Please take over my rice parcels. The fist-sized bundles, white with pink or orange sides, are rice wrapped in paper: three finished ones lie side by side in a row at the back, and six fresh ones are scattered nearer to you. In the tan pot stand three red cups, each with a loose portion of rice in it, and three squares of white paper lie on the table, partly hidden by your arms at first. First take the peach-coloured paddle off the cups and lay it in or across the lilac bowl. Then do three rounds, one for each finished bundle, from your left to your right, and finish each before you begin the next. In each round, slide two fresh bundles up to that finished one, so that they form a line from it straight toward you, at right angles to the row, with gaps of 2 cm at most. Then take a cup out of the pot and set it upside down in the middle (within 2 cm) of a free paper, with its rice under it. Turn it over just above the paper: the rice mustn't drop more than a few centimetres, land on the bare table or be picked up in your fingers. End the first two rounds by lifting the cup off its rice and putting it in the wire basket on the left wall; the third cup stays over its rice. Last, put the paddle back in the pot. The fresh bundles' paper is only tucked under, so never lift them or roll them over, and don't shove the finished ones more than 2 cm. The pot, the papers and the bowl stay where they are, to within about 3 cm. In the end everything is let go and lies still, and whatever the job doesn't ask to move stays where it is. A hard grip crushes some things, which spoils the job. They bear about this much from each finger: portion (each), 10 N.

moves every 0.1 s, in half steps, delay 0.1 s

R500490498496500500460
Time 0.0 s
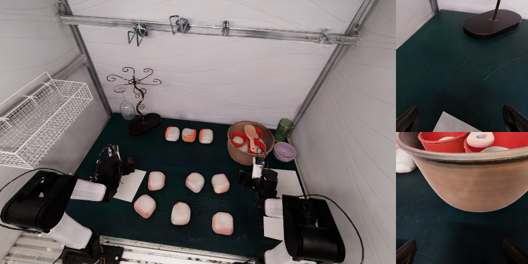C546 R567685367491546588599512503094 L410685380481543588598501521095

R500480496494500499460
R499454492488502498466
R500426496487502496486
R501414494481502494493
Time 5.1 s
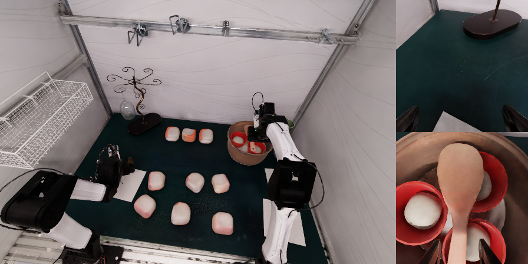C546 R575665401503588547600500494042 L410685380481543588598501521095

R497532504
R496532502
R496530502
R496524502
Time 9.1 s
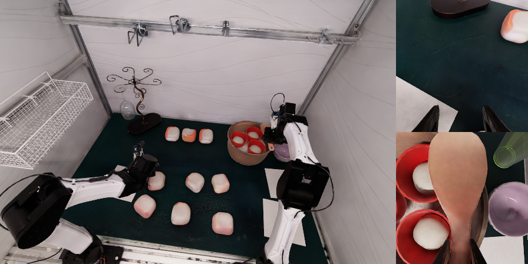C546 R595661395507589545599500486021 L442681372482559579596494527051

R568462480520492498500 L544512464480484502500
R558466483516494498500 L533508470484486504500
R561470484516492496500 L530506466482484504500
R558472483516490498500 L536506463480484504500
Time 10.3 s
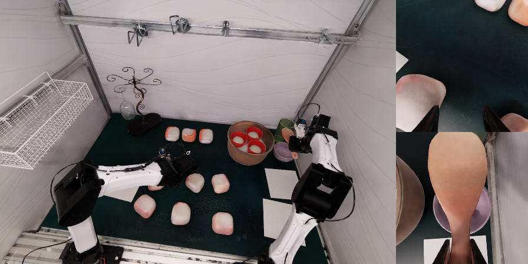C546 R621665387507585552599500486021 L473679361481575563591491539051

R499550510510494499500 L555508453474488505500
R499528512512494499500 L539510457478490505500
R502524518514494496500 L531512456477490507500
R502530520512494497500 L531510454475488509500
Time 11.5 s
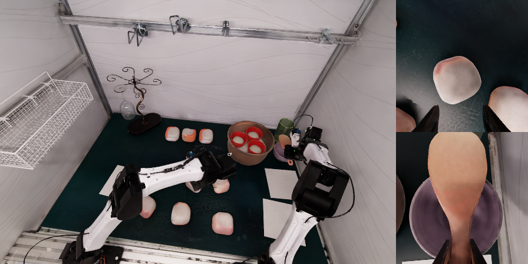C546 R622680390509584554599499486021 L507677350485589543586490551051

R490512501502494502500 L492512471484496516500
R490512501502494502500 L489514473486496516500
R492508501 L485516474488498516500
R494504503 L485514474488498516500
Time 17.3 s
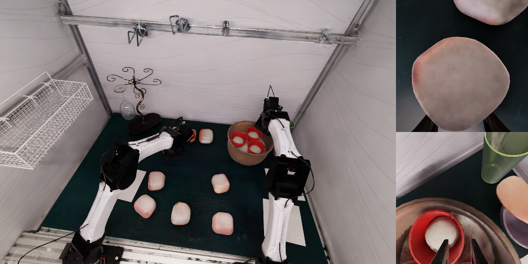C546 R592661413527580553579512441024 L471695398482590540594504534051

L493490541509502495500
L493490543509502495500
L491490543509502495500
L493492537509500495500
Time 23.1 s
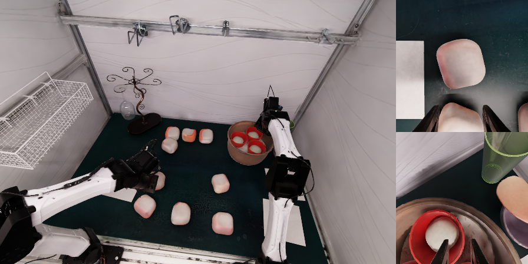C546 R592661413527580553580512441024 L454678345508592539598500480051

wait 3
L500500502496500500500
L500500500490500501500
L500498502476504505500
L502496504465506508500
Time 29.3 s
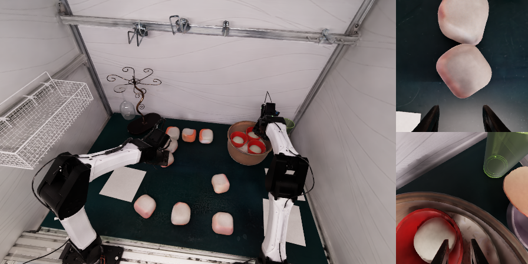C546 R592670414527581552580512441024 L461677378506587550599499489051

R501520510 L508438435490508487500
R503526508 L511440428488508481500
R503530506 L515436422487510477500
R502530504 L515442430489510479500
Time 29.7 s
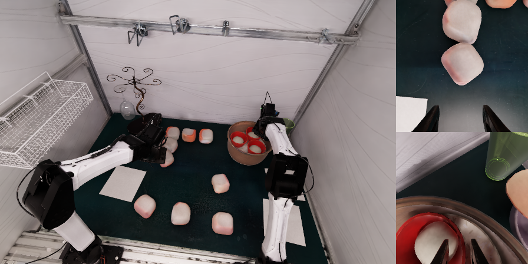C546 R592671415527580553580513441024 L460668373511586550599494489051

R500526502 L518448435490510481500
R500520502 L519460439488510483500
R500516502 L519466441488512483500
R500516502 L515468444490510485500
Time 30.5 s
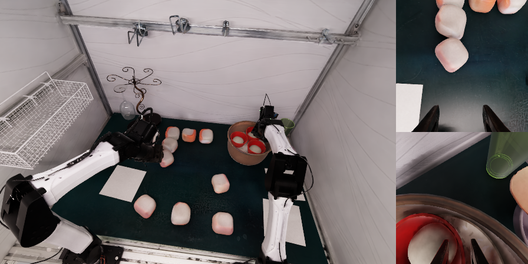C546 R592674415527581553580512441024 L461657367521585548598483486051

L513480456493508489540
L515476456493508489526
L515478456493510489506
L515482460493510491500
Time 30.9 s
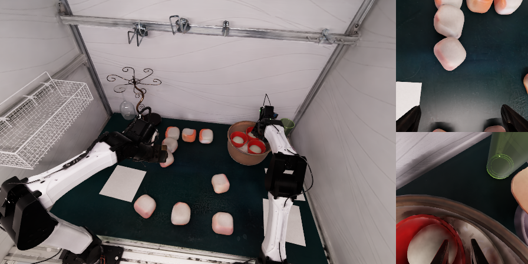C546 R592674415527580553580512441024 L461655366523584548597481486094

L513488462493508493500
L514490464493508493500
L514490466493508493500
R498500498500500500476 L514490466493508493500
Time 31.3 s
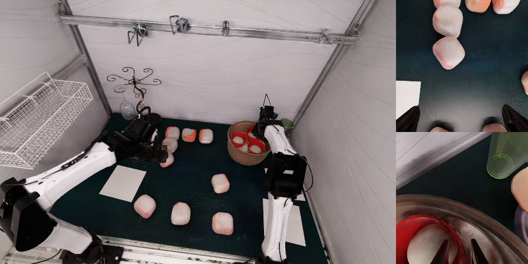C546 R592674415527580553580512441024 L461655365524585548597481486094

R500500498500500500476 L511492472495506495500
R500498500500500500492 L506496481496504497500
R500498500500500500493 L503502490
R500498500500500500493 L500504496
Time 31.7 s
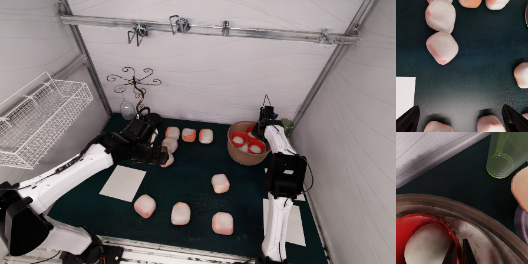C546 R592675415527580553580512441008 L463653361528585545596477483094

R500498500500500500493
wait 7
R500486500
R500472500
R500442498
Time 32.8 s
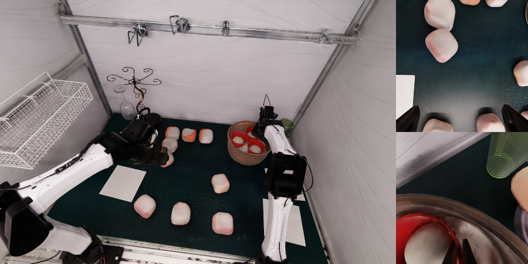C546 R592674415527581552580512441008 L463654361528585544596477483094

R500416500
R500420502506500499493
R497416494508500497493 L498502502498498498500
R496422482506500497493 L496502502495496495500
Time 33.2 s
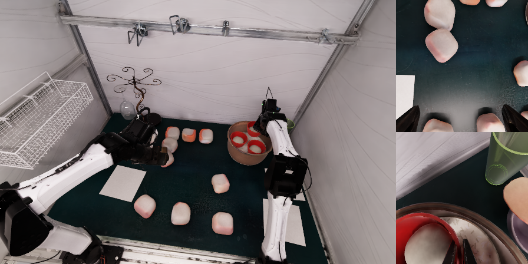C546 R592664416527580554580513441008 L463654361528585544596477483094

R498406480510500497493 L496502500495494495500
R492378481518500496493 L492502499488490487500
R485360478524500495493 L488502498481484480500
R485366480524500495493 L488502498484486482500
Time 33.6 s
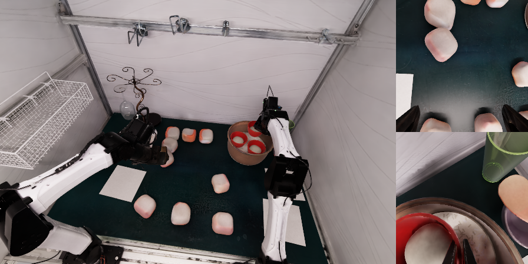C546 R591660413527581552580512441008 L462654361530585543595473489094

R463380474526500501493 L489500493479484478500
R443404467525502507493 L491500489477482475500
R452430472521502507493 L491500489479486480500
R443440479522502511493 L493500489480486482500
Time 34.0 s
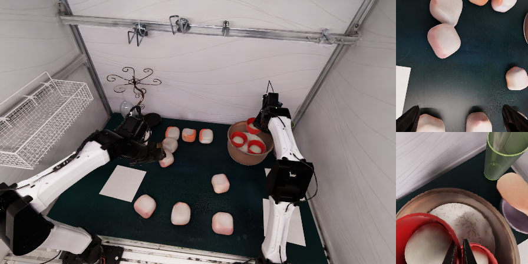C546 R584653407524580554580515442008 L459654362534586539593463501094

R440448485524504515493 L494500487481486480500
R427456477523504519493 L491500489479484478500
R446448485524504517493 L493502489482488484500
R438440488527502519493 L492504487482488482500
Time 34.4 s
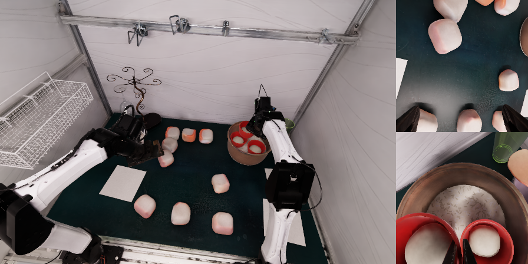C546 R574655402519582554579520442008 L458653362538585536589456511094

R434440486529504521493 L494502487479488480500
R423448477527504523493 L488502487479484478500
R439446483525504519493 L492504487482488484500
R434446488525502521493 L494504485482488482500
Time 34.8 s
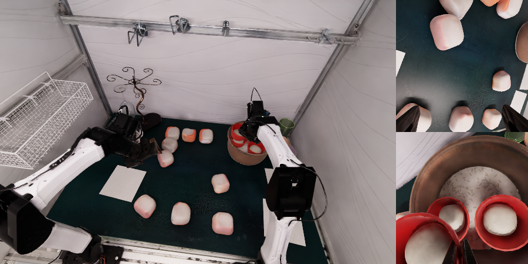C546 R563656397512582556577528443008 L456653362542584533584450521094

R432448486527504523493 L494504483479488480500
R423456477525504525493 L490504483477486479500
R444452485523504521493 L492506483480488482500
R436448488525502523493 L494508481479488480500
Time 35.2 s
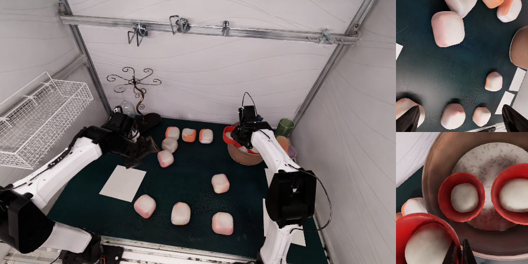C546 R553657393505581558574536444008 L455652362547583531578445530094

R432454484523504523493 L494508481477488479500
R420462476521504526493 L490510481475486477500
R438454486521504522493 L494508481478488483500
R436452488523502523493 L495510478477488481500
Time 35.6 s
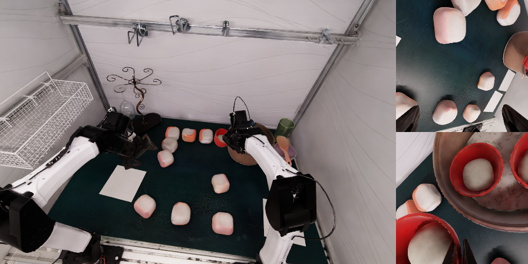C546 R541659388498580559571543444008 L453652362552581529570441540094

R434452486524504527493 L495510476475488479500
R425456477524504529493 L489512479473484477500
R440452485523504523493 L493510479477488481500
R432450488523502525493 L495510478477488481500
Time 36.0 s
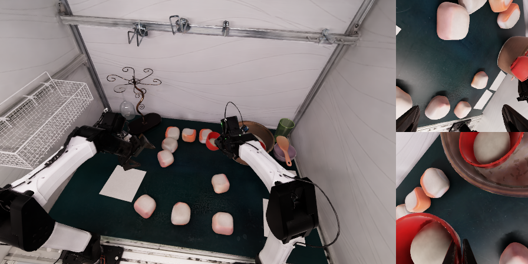C546 R531661383491579561567550445008 L452652362556578527562439550094

R432452488524504527493 L495508478477488479500
R423456481522504530493 L491506479475486477500
R442454487521506526493 L495506478479490480500
R434452488522504528493 L497506478477488479500
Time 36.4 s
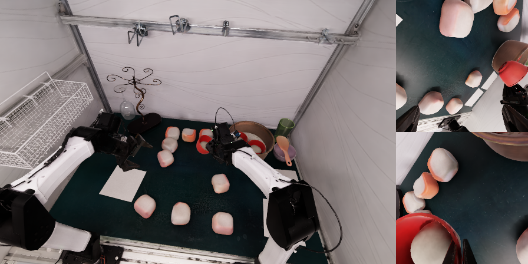C546 R520663379484577562563556447008 L450652362560576525553438558094

R434452488524506529493 L497506476477488477500
R425454483522506532493 L491506479475484475500
R442450491521506526493 L496504480479488480500
R438448491522506528493 L498500480481488478500
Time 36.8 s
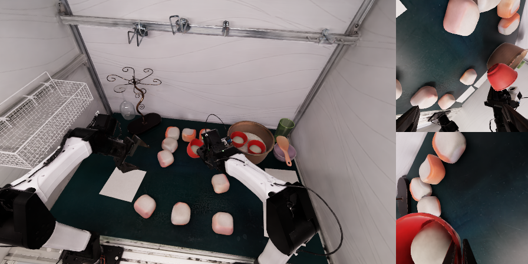C546 R509665374476574563558563448008 L448653361564573524543440568094

R436450490524508529493 L498498480481488476500
R428456485522508532493 L494500481479486474500
R442452491522508528493 L496496484483490478500
R438448491522508530493 L498496484483490478500
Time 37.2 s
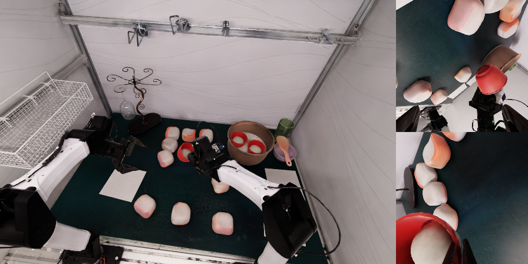C546 R497667368469570564552569449008 L447653361569569523532443576094

R437450494522508530493 L498496484483488476500
R428456489522508532493 L496498482479486474500
R443456493519508526493 L498498482483488478500
R437462492518508528493 L498494484485490478500
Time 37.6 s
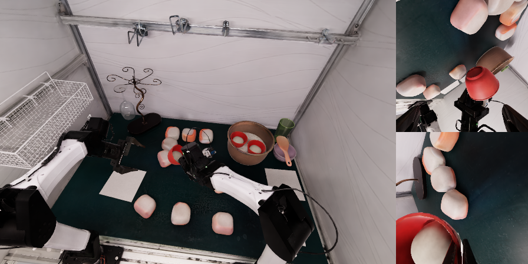C546 R487666364463565566545575452008 L445653360572565523523446581094

R435470494518508528493 L498494484485488478500
R430480490516508528493 L496494484483486476500
R443484493513508525493 L498494484485490478500
R447480494513508523493 L500494484485490480500
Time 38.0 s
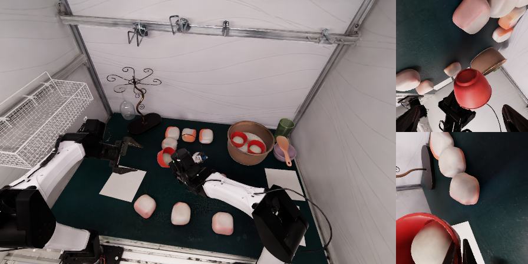C546 R477667360457560567539580454008 L444653360575562524513450586094

R456472501513510523493 L500494484487492479500
R460472503513510523493 L500496484485492480500
R467472506513510521493 L498494484488492481500
R468470506512508519493 L500494486490494483500
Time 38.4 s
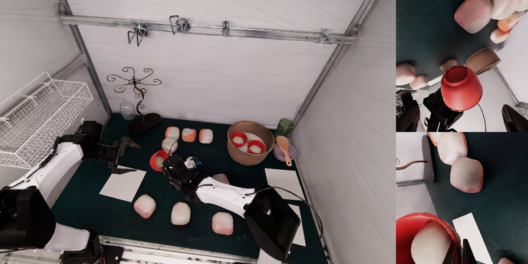C546 R471668358455557569533582454008 L443653360577558525506454589094

R475470507512506517493 L502496484490496485500
R483470510512506515493 L504496485492498487500
R483468510512506515493 L502496484492498487500
R483470508512506513493 L502498484492496487500
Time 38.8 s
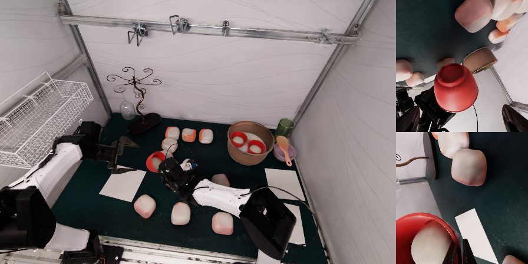C546 R468668357453555569531584455007 L442653360578557526502456590094

R481474506512506513493 L500498484492496487500
R478474505512506513493 L502496484492496487500
R485472510510506513493 L502494486494498487500
R489468511510506513493 L504496485495500489500
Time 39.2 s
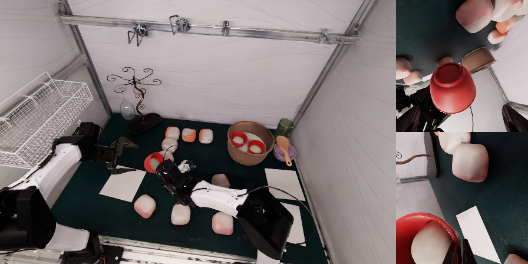C546 R465668356452554569530584455007 L442653360579555527499458591094

R494466515511506511493 L504498485495500491500
R494466515511506511493 L506498485495500491500
R496468515511506511493 L504498485495500491500
R496468515511506511493 L504498487497500492500
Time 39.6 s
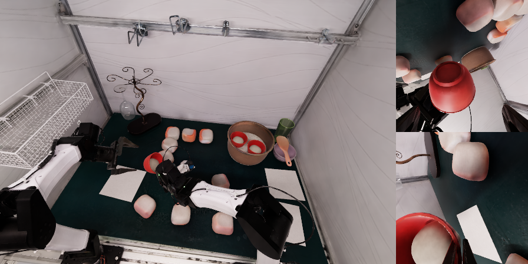C546 R465668356452553570528585455007 L442653359580554526498459591094

R495472511509504509493 L503496492
R497480506507504505493 L501498494
R499486504
R498492500
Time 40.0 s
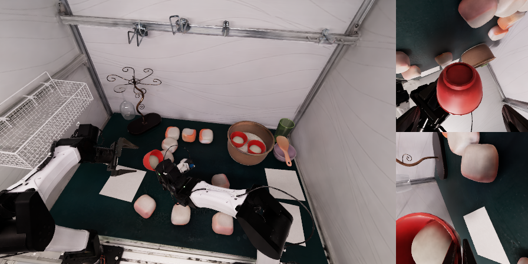C546 R465665358452549573525587458007 L442652358581552526497459591094

R500494500
R498494500
R500496498
R500496500
R500496500
R500496500
R498496498
R500496500
hold
R500496500
R500496500
R500496500
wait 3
L510508503
L521516507498502500500
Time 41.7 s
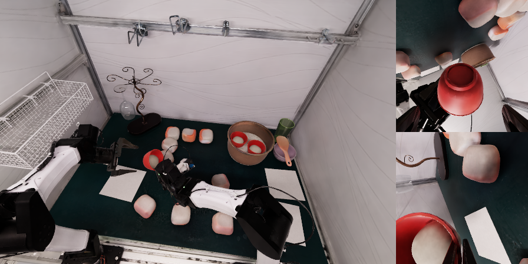C546 R465665358452548574524588458007 L442652358581552526497460592094

L538526515
L547528522
L543530525502500500500
L534526530
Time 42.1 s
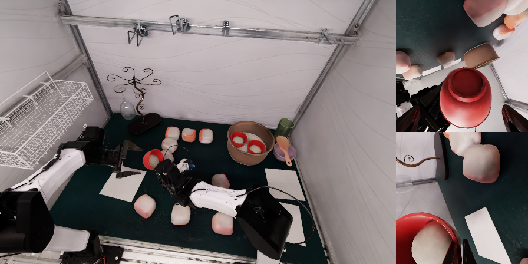C546 R465665358452548574524588458007 L448656358582552523499461592094

L530522531
L528520529
L525518525
L517516522
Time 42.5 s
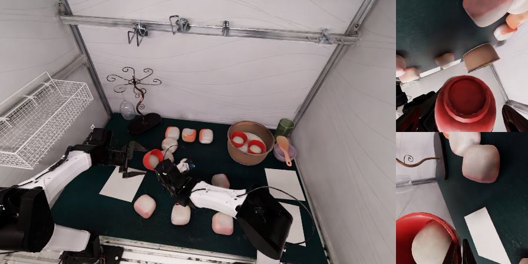C546 R465665358453548573525587458007 L452659360583551524498461592094

L517516520
L516516518
L520518518
L520518518
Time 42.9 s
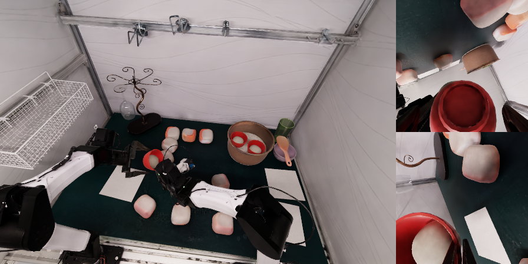C546 R465665358452548573524588458007 L454660361582551525497460592094

L516516516
L512512515
L508510513
L507510511
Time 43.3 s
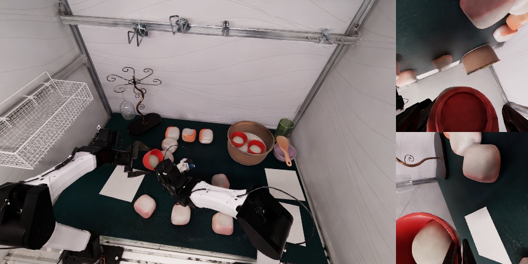C546 R465665358452548573524588458007 L455661362582551525497460592094

L507510509
L507510509
L505508507
L503504506500500502495
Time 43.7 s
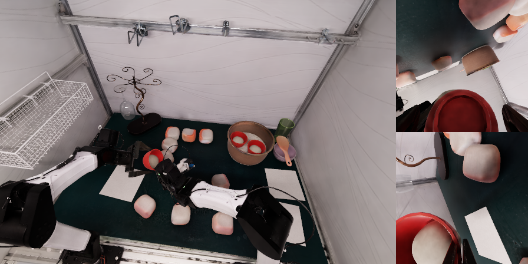C546 R465665358452548573524588458007 L456662363582552525497460592094

L500500502500500500495
L502498502500500500490
L500498500502500500490
L500498500502500500490
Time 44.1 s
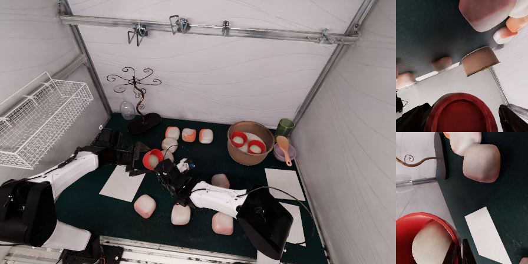C546 R465665358452548573524588458007 L456662363582552525497460592082

L500498500500502500490
L500498500500500500490
L500498500500500500495
L500498500500500500495
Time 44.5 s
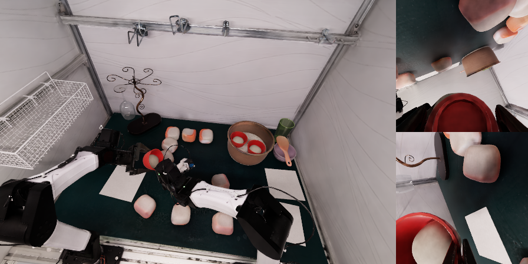C546 R465665358452548574524588458007 L456662363582552525497460592079

L500498500500500500495
L500498500500500500505
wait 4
R500500500498498500514
R500500500498498500509
R498502498500498500507
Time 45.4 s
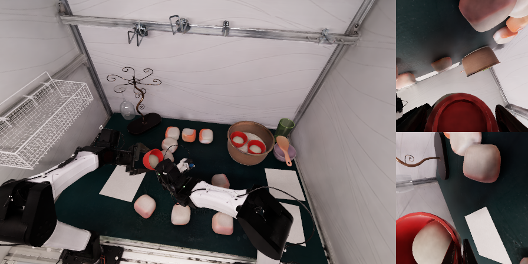C546 R465664357452548573524588458018 L456662363581552525497461592079

R498504498
R500508498 L500496500
R502508502 L502496500
R502508500 L502496500
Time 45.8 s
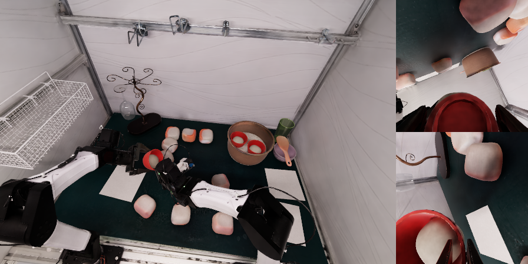C546 R464664357451548573524588459016 L456662363581552525497461592079

R507500491
R514496480
R531482460
R545472440
R540478447
R548502452498496484500 L490502499502498500500
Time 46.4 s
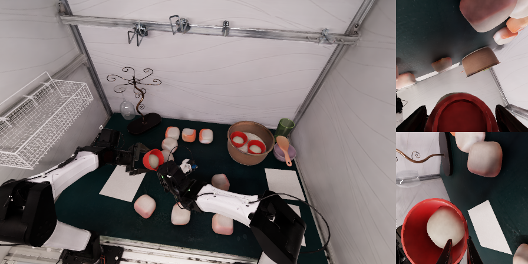C546 R468655351448543573521590462016 L456662363582552525497461592079

R561538456495492472500 L481508496504494501500
R576566450493484459500 L457520491508484503500
R578566446494476452500 L432532484513476504500
R557554459495478460500 L438524489515476506500
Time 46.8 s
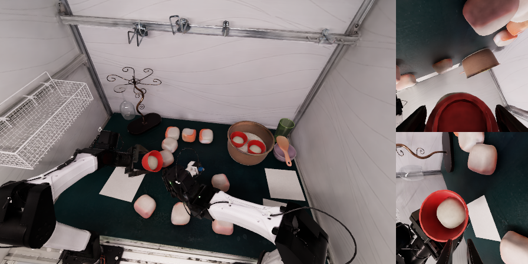C546 R475655344447547570532588465016 L452666361580553529493461592079

R554554465497480462533 L435520496519476508500
R552560463495480462533 L431522498521474509500
R559566458495478460518 L419534494521468509500
R562558460495478460500 L410536493520468512500
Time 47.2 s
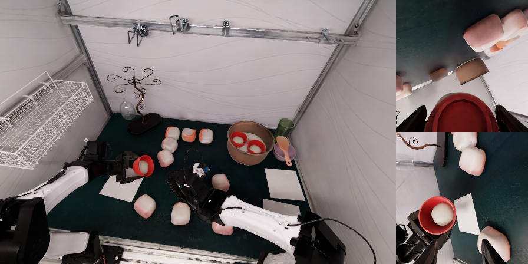C546 R482657339446553566546584470049 L441670358574553542481457588079

R560554460495476460500 L413532495520470512500
R560556460495476460500 L411528497520472514500
R548558466494482465500 L433520496518480512500
R550560464494482465500 L433518494514484514500
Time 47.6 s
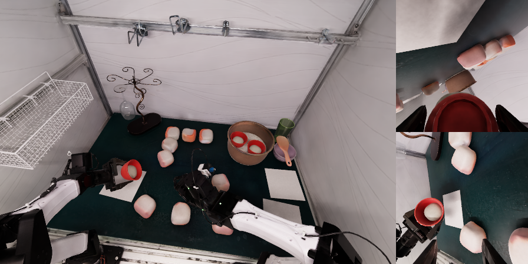C546 R488658335446557562558579478049 L428675357564553556468452582079

R552560463493480463500 L427518493510484515500
R560560460493480463500 L412524487508482515500
R552552467494484467500 L435524482503488512500
R550554464494482467500 L441528477499492510500
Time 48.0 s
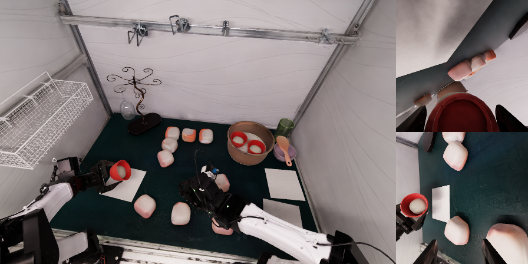C546 R493660331447562558568572485049 L414676357552554566463446575079

R554556463493480463500 L439530475495492509500
R561560458493478461500 L424532473493488509500
R552556465492484467500 L441520481495492509500
R559558456493478461500 L442514485497494510500
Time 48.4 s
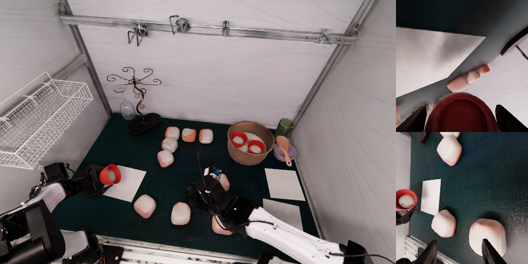C546 R499662327449566555576565493049 L403681354545559567459447574079

R570562449492474455500 L434516484498494512500
R563558456493478461500 L446516485497494510500
R571560451493476457500 L467522490494498517500
R576564446492472453500 L487530494493502523500
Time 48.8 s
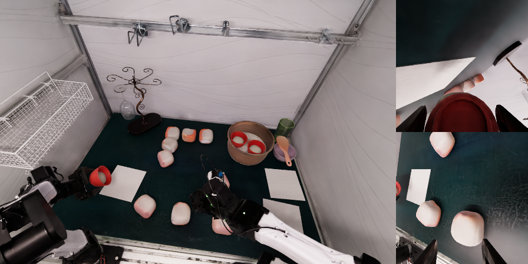C546 R505663322452571551584555503049 L395682352539562568458446573079

R587568439493468446500 L494534497490504531500
R593566434493466444500 L496538500489504538500
R594566432493464442500 L498532498489504542500
R596568432493464440500 L496522499491500541500
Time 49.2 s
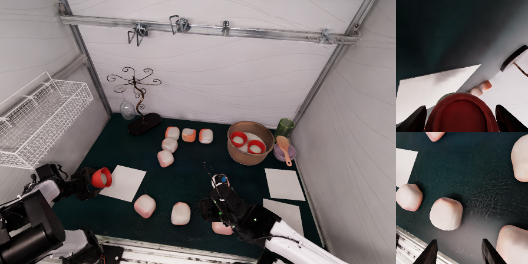C546 R515666315458578547591538519049 L396687353533570563469445578079

R598570431493466440500 L492512499493498541500
R601568433493466440500 L490510499493498541500
R599564435493470442500 L492510497491496539500
R597560438493470444500 L492510497491496539500
